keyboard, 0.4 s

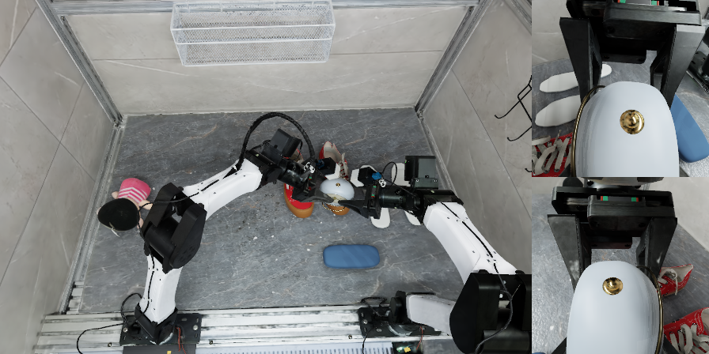R 203 715 395, -85 42 32, 30 -12 95, 53. L 163 722 407, 88 43 -18, -24 8 -97, 53. Camera 900, 0 85 53, 100 1 0

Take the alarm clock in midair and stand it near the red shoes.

R> x2 L> x7
